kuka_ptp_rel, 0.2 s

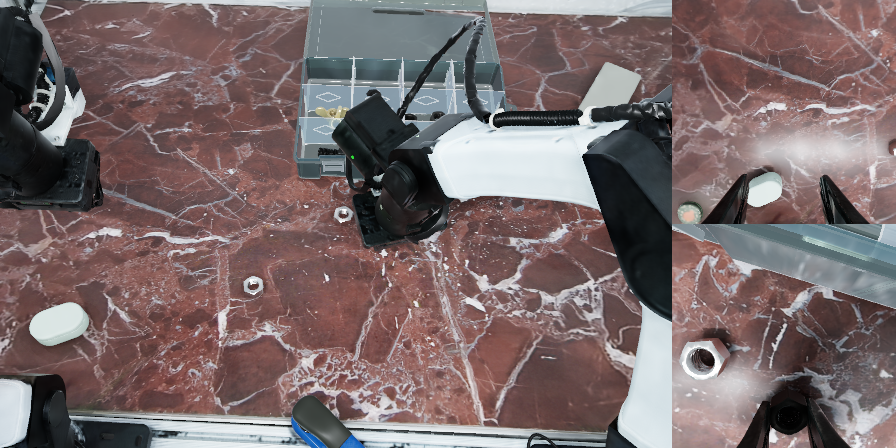R joints 44 109 66 -31 7 24, 299 -54 14, 28 9 -96, 30 -95 0, 23. L joints 1 69 56 -61 1 1, 247 305 143, 28 0 -96, 0 -100 0, 49. Camera -124 -5 708, 53 3 -85, 5 -100 0

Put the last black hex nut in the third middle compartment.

R: PTP_REL {A1 -1.54, A2 -1.93, A3 4.88, A4 -7.03, A5 -0.57, A6 -0.73}
R: GRIP(11.7)
L: GRIP(49.9)
